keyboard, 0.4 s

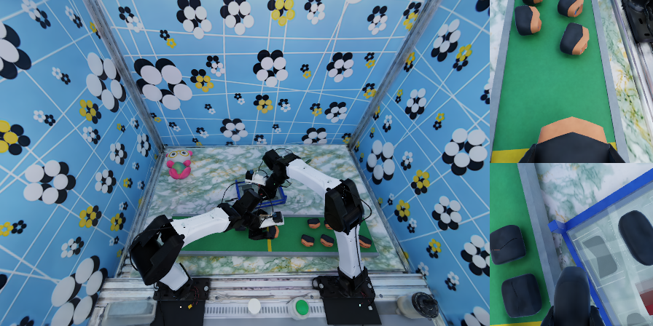R 59 787 445, -48 86 -17, 27 33 91, 24. L 94 785 294, 72 69 -8, -7 -4 -100, 52. Camera 893, -1 77 63, 100 1 0

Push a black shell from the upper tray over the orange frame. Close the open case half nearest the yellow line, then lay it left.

R> d9 r5 s14 k11 e11 j5 x13 L> a24 w15 i1 q11 l4 x15
